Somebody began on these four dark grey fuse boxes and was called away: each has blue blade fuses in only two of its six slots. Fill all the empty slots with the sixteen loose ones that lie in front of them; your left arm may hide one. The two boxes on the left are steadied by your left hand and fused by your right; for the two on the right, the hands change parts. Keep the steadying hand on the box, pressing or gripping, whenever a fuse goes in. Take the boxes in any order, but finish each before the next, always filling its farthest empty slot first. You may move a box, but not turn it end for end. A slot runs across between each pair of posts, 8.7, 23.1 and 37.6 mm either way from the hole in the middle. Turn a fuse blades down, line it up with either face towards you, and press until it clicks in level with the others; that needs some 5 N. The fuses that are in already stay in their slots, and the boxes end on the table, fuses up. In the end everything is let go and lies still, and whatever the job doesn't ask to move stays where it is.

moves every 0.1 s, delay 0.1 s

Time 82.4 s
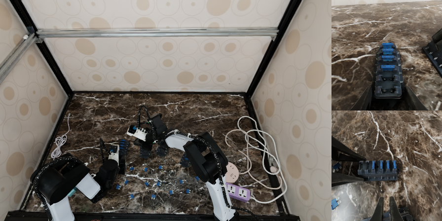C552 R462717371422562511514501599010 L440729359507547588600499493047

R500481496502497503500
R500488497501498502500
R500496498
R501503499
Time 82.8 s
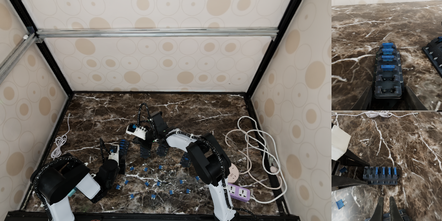C552 R461711370420559510511498599010 L440729359507547588600499493047

R501504499
R501504500
R501503500
R500503500
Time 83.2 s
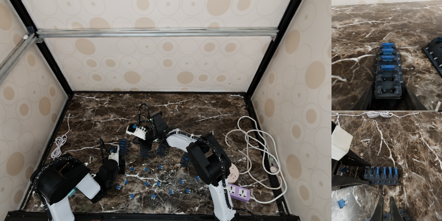C552 R461711370420559509510499599010 L440729359507547588600499493047

R501503500
R500503501
R500503501
R500502501
R500502501
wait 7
R500502501500500500506 L500500500500500500519
R500502501500500500506 L500500500500500500519
L499500500501500500513
L499499501
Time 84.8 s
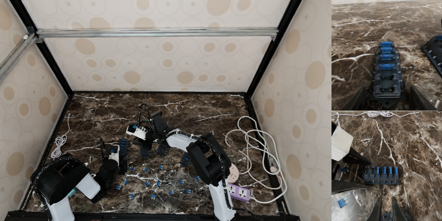C552 R461711370420559509510499599015 L441729358508547588600499492064

L499498501
L500497502
R501500500499500499500 L499495500
R501499500498499499500 L498493497
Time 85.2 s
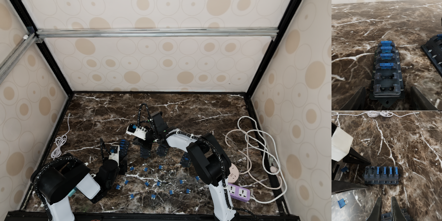C552 R461711370420559509510499599015 L441729358508547588600499492064

R504495498494497497500 L497489492
R507490496490495496500 L497483490
R511481493485493495500 L498478488
R515477487481490495500 L498479486
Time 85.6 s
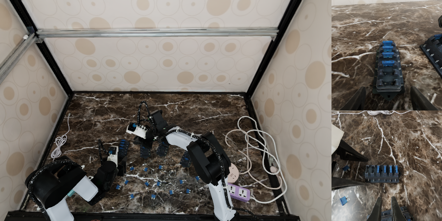C552 R462710370421562506509503600015 L440726356509546588600498491064

R518478481476489495500 L495484484496500505500
R519481475472488495500 L493488484492501509500
R521483470469489496500 L492491486485504516500
R521483468468490497500 L493495487479508523500
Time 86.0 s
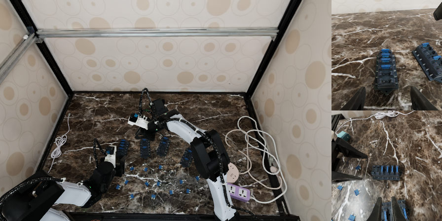C552 R466701372423564491503518598015 L440718352510546588599499489064

R520482467470491498500 L494498488473513528500
R517481469472493500500 L493504485468517530500
R513485472478494500500 L488513480464519530500
R509488476482496501500 L487516475462520529500
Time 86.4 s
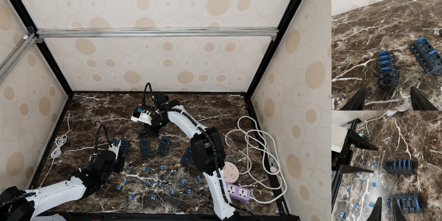C552 R470697369426561473498538592015 L441712353508562578596516478064

R506491481487497501500 L488518473461521526500
R504492485490497501500 L489519472461522523500
R502492489493498502500 L488521472461522519500
R502492491494498502500 L489520472461521515500
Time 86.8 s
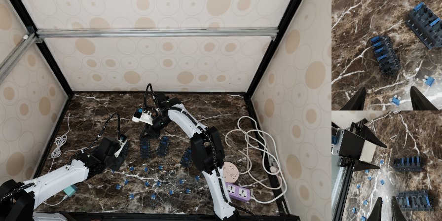C552 R472696366427559467497545589015 L440714351503585553585525454064

R502492491494499502500 L490520472462520511500
R502493493495499501500 L492519473464519508500
R501495495497499501500 L493518473470516505500
R500497497 L494516476475513503500
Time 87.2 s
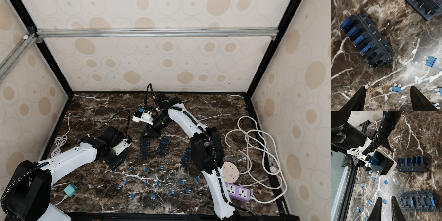C552 R472695364426557464495549587015 L438720349500597523573516434064

R500500498 L495513479483509502500
L496510483488505501500
L496508487492503501500
L496509489493502501500
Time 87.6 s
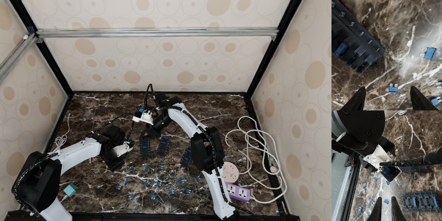C552 R472694363426556463494550586015 L438725346500599511567508426064

L495510489494501501500
L495509489494500501500
L495506489494500501500
L495505489494500501500
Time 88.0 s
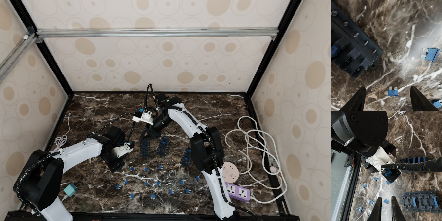C552 R472694363426556463494550586015 L438727346500600510566507426064

L495504489495500501500
L495503489495500501500
L495503489494500501500
L495502489494500501500
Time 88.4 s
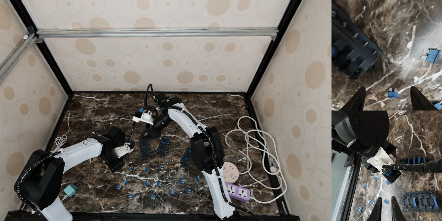C552 R472694363426556463494550586015 L438727346501600510566507426064

L495502489495500501500
L496501490495500501500
L497501493497500501500
L498500495
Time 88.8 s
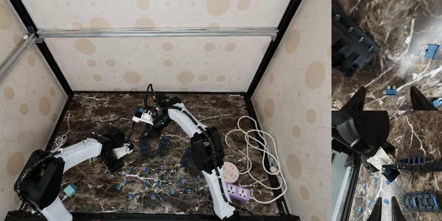C552 R472694363426556463494550586015 L437728345500600506566504425064

L499500498
hold
hold
hold
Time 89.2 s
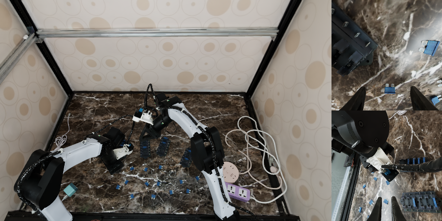C552 R472694364426556463494550587015 L436728344500600505566504425064

hold
L499501499500500500494
L498502497499501501494
L497505495498501501489
L497507495498501501489
L497510495497500502489
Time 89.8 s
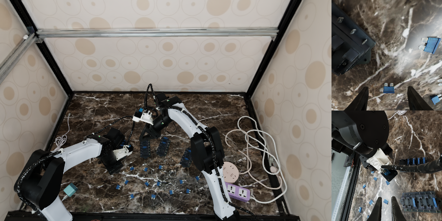C552 R472694364426556463494550587015 L436728342499600503566503425053

L498512496496500502489
L499510498497500502489
L499508499498500501491
L500504501499500501495
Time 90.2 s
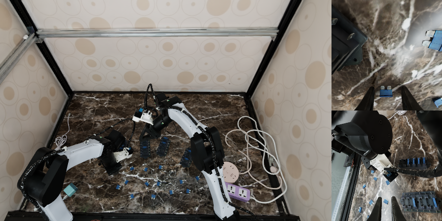C552 R472694364426556463494550587015 L435731341497600499566501425037

L500503501
L500503501
L500503500
L500503500
L500503501
L500503501
L500503500
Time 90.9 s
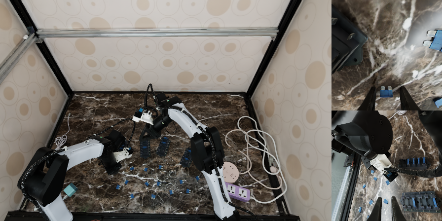C552 R472694364426556463494550587015 L435732341497600499566501425034

L500503500
L500503500
L500503501
L500503501
L500503500
L502496504503500499500
L504490507505500498500
L506487509506500497500
L508485511507500497500
L507489510506500497500
L506493509504500498500
L504498506502500499500
L503503504500500500500
L503503503
L503503503
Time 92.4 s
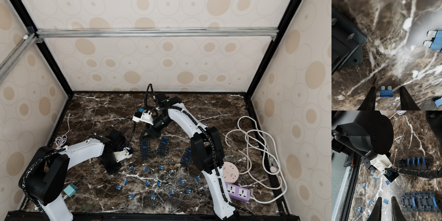C552 R472694364426556463494550587015 L435731341496600498566501425034

L503503503
L503503504
L503503504
L503503504
L503503504
L503503504
L503503503
L503503503
L503503504
L503503504
L503503503
L504501504503500499500
L503498505504500498500
L503494507505500498500
L503489509507500497500
L504487509508500496500
L505484510509500496500
L504485509508500496500
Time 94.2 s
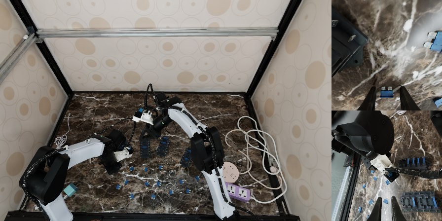C552 R472694364426556463495550587015 L435731341497600498566501425034

L504485509507500497500
L503487507506500497500
L503488506505500498500
L503488506505500498500
L503488506505500498500
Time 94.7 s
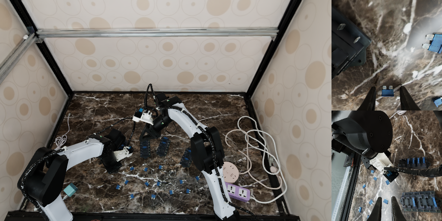C552 R472694364426556463495550587015 L435730342498600500566502425034

L503489506505500498500
L502493504504500498500
L501497503
hold
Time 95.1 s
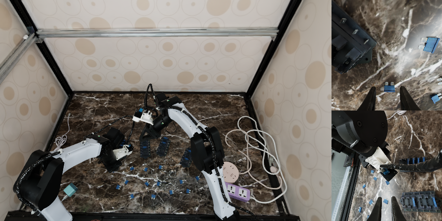C552 R472694364426556463495550587015 L436727343500600505566504425034

hold
L500502499
L499502499
hold
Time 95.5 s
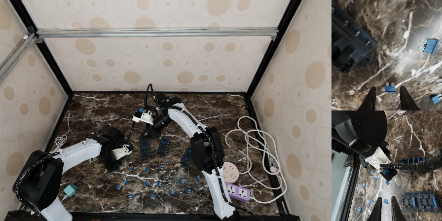C552 R472694364426556463495550587015 L436727343500600505566504425034

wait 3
L500503499499501501500
L501505499498501501500
L500510497496501502500
L499514495494501503500
L498516493494501503500
L498514494494501503500
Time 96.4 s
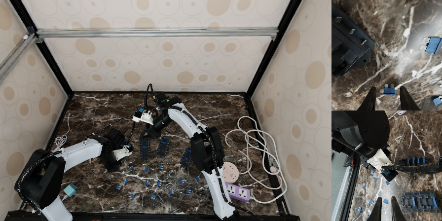C552 R472694364426556463495550587015 L436730343499600503566503425034

L499509496496501502500
L499507496497501501500
L500505497
L500505497
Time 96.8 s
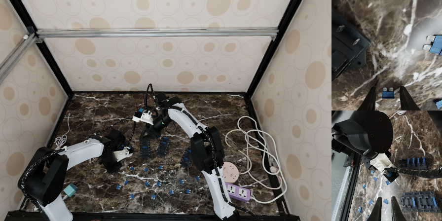C552 R472694364426556463495550587015 L436731342498600501565502424034

L500505497
L500505497
L500505497
L500504498
L500503498
L500503498
L500503498
L500503498
L500503498
L500503498
L500503498
L500503498
L499503498
L499503498
L500503498499499501494
L500503498499500501494
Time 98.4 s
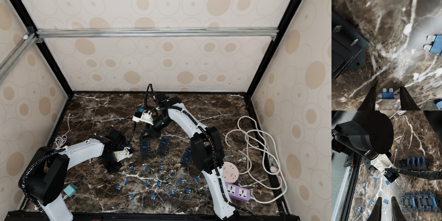C552 R472694364426556463495550587015 L436732342498600500565502424033

L499503498499499501489
L498503499499499501489
L498503498499499501489
L498503498499499501489
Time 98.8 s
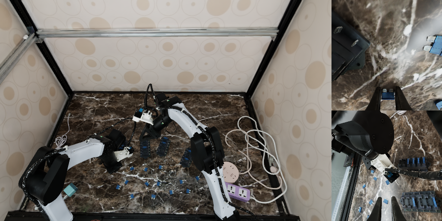C552 R472694364426556463495550587015 L436732342498600500565502424019

L498503498499499501491
L498503498499499501492
L499503498499500501495
L498503498499500501495
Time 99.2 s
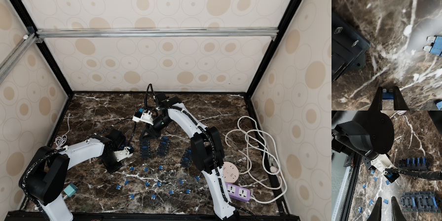C552 R472694364426556463495550587015 L436732342498600500565502424016

L498501498499499501504
L498499498
L499494498
L498490498
L498486497499501501500
L499481497499502502500
L502474497503512506500
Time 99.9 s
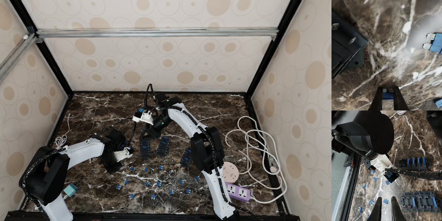C552 R472694364426556463495550587015 L435731341497600498565501424016

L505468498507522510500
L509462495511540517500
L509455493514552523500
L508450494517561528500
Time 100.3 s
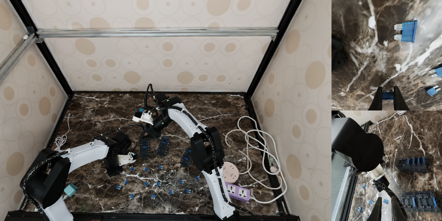C552 R472694364426556463495550587015 L438728337486599501544507410016

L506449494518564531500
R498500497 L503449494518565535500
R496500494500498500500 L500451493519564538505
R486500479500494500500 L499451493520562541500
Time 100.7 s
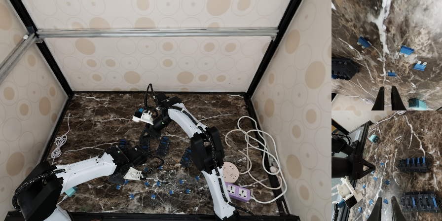C552 R472695364426556463495550587015 L445718332471591530475523406009

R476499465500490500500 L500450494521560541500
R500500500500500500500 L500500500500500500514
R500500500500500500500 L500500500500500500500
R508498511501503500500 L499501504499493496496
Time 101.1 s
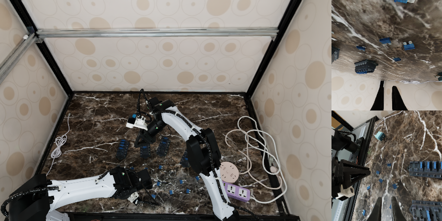C552 R467696357429556458490551585015 L446714327466580550432517428015

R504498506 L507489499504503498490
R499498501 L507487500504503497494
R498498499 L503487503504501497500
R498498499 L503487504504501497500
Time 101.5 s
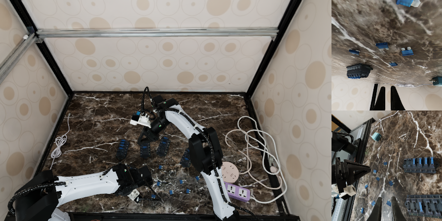C552 R470696360428556460493551586015 L446716327465581548434515426007

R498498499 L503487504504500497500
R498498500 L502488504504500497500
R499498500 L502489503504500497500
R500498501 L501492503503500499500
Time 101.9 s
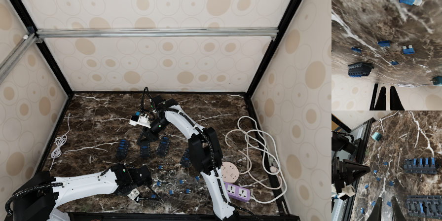C552 R469696360428557460492551586015 L446714327467581549434517427006

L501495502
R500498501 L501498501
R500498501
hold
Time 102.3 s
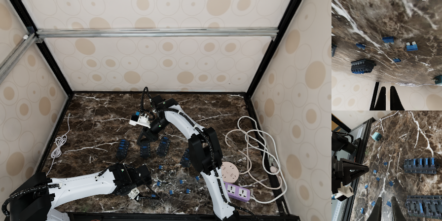C552 R469696360428557460492551586015 L447712328468580551434520427006

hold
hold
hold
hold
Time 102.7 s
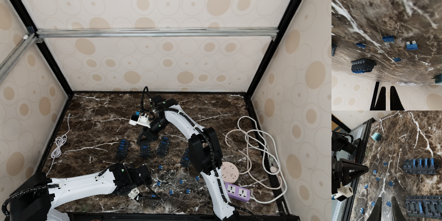C552 R469696360428557460492551586015 L447712328468580551434520427006

L499501501499499499527
L498500501498497498527
R499499499 L495496505494490493515
R498498499 L493493507490484488500
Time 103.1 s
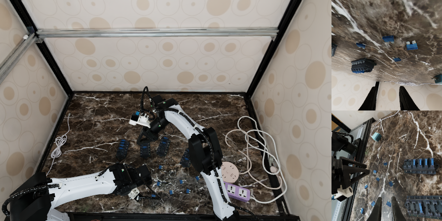C552 R469696360428557460492551586015 L447712328468580550435520427032

R497497498500499501500 L489498510484475480500
R496496498 L487505509481470475500
R496496497 L488519507480468470500
R495497496500498501500 L492530506480468467500
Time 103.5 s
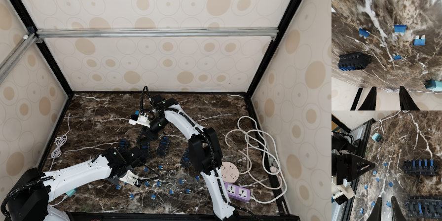C552 R469695360428557460492550586015 L441711334470590533460519411033

R496498495 L499538505484472467500
R496498496 L504545504487476469500
R497500496 L509538501491484476500
R498500497 L513526503495490481500
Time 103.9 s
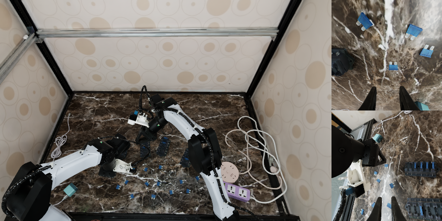C552 R468694360428557460491549587015 L435721336486598512494511401033

R498500498 L515513504499495486500
R498500498 L512508502500497489500
R498500498 L507507500499498492500
R498500498 L505506498498499494500
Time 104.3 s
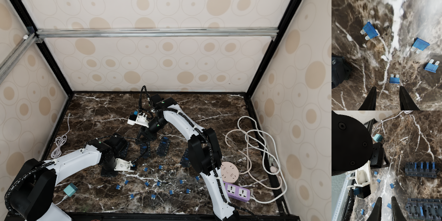C552 R468694359428557460490549587015 L437724337495599510500510401033

L504506498499499495500
L504506498499499495500
L503505498499499496500
L502502500499499497500
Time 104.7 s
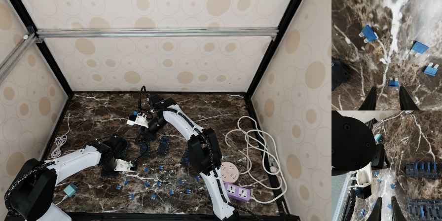C552 R467694359428557459490549586015 L438725337498600509501509400033

L502500501
hold
hold
hold
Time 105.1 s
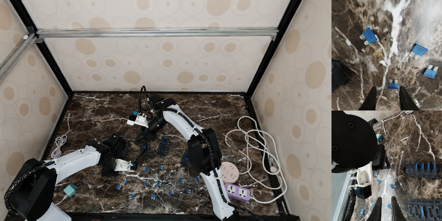C552 R467694359428557459490549586015 L439726337501600509502509400033

hold
L498503499499501500500
L497506498498502500500
L495513495496502501500
L494518492494503503500
L495518491493503503500
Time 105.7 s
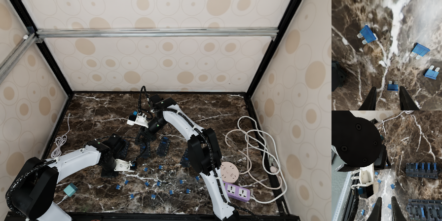C552 R467694359428556459490550586015 L438728336500600506503506400033

L496515492494503503500
L498508495497503502500
L499504497
L499503497
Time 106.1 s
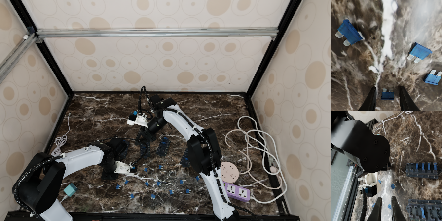C552 R467694359428556459490550586015 L437732335498600501503501400033

L499503497
L499503497
L499503497
L499503497
L499503497
L499503497
L499503497
L499503497
L499503497
L499503497
L499503497499502501494
L499503497499502501494
L499503496499502501489
L498503496498502501489
L498503496498502501489
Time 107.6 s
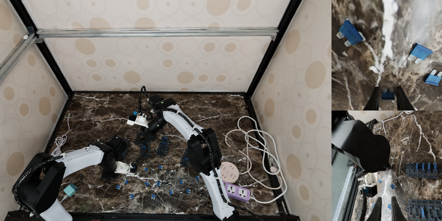C552 R467694359428556459490550586015 L437732335498600502502502400022

L498503497499501501490
L498503496499501501492
L498503496498501501492
L498503497499500501495
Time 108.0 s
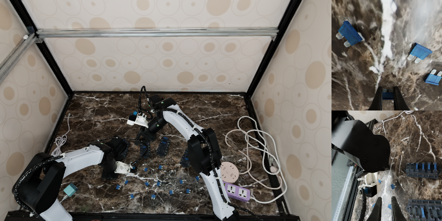C552 R467694359428556459490550586015 L437732335498600502501502400016

L498503496498500501504
L498501496
L498499497
L498494497
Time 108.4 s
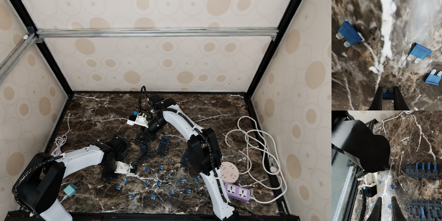C552 R467694359428556459490550586015 L437732335498600502501502400016

L498490496
L498486496499501502500
L499481496499502502500
L502473498504510507500
L505466500509517511500
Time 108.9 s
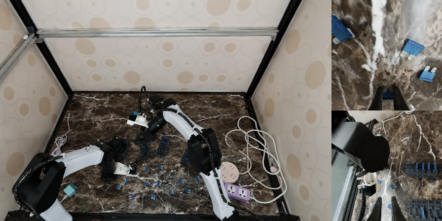C552 R467694359428556459490550586015 L436731333495600498500498400016

L511457500516531519500
L511452499521540526500
R499501498501499500500 L509448499526545531500
R497501495 L506446501529547534500
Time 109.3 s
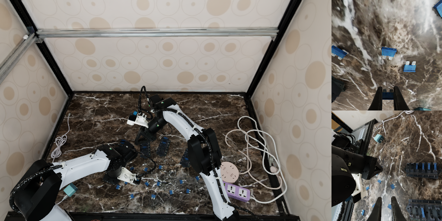C552 R467694359428556459490550586015 L442723330481597514467507406016

R489501483501495500500 L504444503532546535500
R481501471501492500500 L503444504535546535500
R471501455501487500500 L500448504534539531500
R466501445501485500500 L499451506532534527500
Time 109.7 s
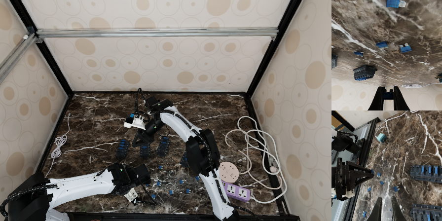C552 R463694354430556455486550585015 L447712326470580552422511439016

R468499448501485501500 L499458509526522518500
R473499455501487501500 L500465510520514512500
R484498473502492501500 L501473510515507505500
R491498486502496501500 L501478508511504502500
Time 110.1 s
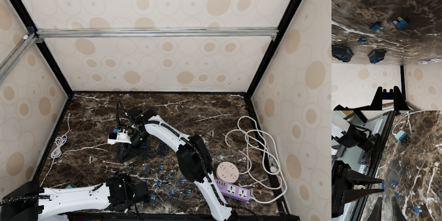C552 R452695337439556444472551581015 L447705326472563572408503461016

R497498497 L501481507509502500500
R499498501 L501482506508501499500
R500498502 L502483505507501498500
R500498502 L502483505507501498500
